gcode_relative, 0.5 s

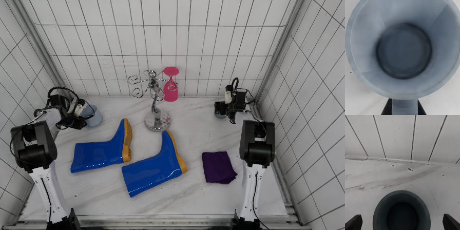R 616 -342 95, 81 9 -57, 11 -99 0, 92. L 515 415 55, 48 -15 -87, -29 -96 1, 20. Camera -136 -57 886, 65 0 -76, 0 -100 0

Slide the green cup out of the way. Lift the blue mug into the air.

T1 G91 G1 X-3.5 Y1.4 Z14.3 A0.2 B-0.3 C0.1 S92.8
T2 G91 G1 X-27.1 Y-2.9 Z-0.4 A0.0 B0.0 C0.0 S0.0
